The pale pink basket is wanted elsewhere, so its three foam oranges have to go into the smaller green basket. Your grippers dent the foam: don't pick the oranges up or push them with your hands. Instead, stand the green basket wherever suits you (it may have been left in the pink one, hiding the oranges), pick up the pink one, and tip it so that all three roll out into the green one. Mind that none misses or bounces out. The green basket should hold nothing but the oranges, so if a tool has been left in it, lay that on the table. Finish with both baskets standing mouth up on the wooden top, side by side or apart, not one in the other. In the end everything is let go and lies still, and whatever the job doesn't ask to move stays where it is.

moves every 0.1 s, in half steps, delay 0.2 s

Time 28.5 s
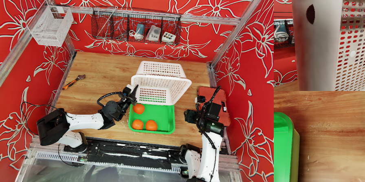C559 R585705338491579561598517494060 L507671364548482586588506452009

L501496498
hold
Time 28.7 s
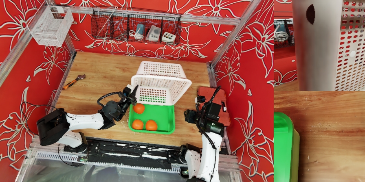C559 R585705338491579561598517494060 L507671364548483586588506452009

hold
hold
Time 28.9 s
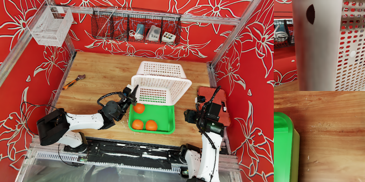C559 R585705338491579561598517494060 L507671364548482586587507452009

L499496502
hold
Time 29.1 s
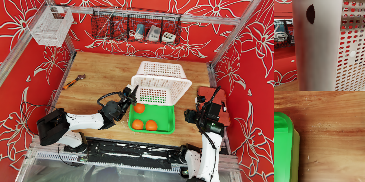C559 R585705338491579561598517494060 L507671364549482586587507452009

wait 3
L492494501496500499492
L484492501491500498492
L462488504476500499492
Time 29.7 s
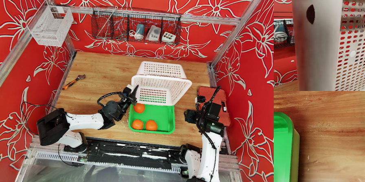C559 R585705338491579561598517494060 L507671364549483586587507452009

L443486509463500499492
L425492516450498502492
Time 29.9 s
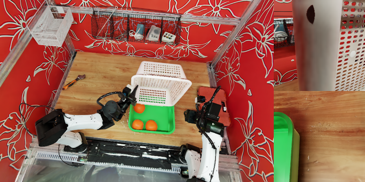C559 R585705338491579561598517494060 L506669363550485586587506451009

L421500520444498505492
L425520518438502508492
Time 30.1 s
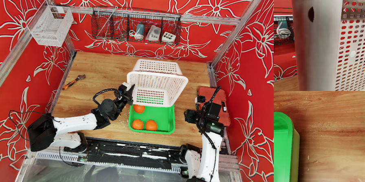C559 R585705338491579561598517494060 L499666364548491587587500451009

L427542517433504512492
L427558512429506514492
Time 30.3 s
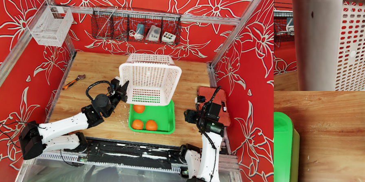C559 R585705338491579561598517494060 L491662366547499588588493453009

L426560508427508512492
L423556502430508509492
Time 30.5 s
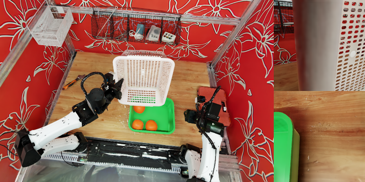C559 R585705338491579561598517494060 L484664368546513588589489455009

L422548496432510506492
L427546490435512503492
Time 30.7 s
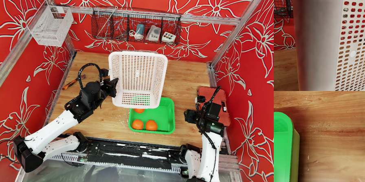C559 R585705338491579561598517494060 L477668371545528585590484458009

L431544488435512503492
L437550487436514501492
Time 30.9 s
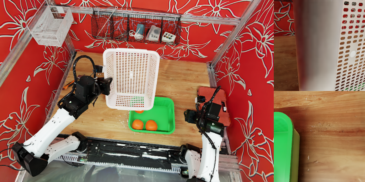C559 R585705338491579561598517494060 L468670372543540581590479462009

L440556487435516503492
L443564482438518503492
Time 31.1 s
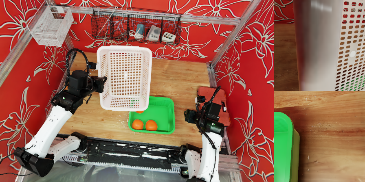C559 R585705338491579561598517494060 L461672373542551575591473467009

L446564479439518501492
L451570475443520499492
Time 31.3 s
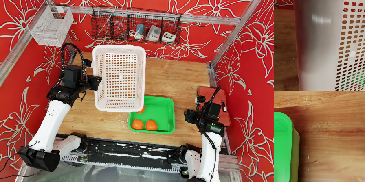C559 R585705338491579561598517494060 L454675374541562567591470472009

L455572473444518497492
L461576472448518495492
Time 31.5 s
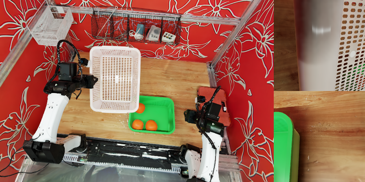C559 R585705338491579561598517494060 L448680375541571558591467475009

L466578472451516495492
L471578472454514495492
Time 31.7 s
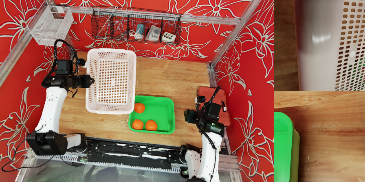C559 R585705338491579561598517494060 L443686375540577549591466479009

L473578472456512494492
L475576473458510493492
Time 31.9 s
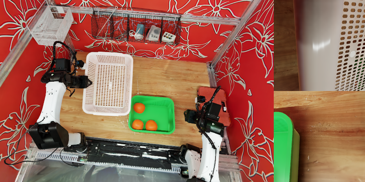C559 R585705338491579561598517494060 L439693375540582541592465481009

L475578473459508491492
L475582473459506491492
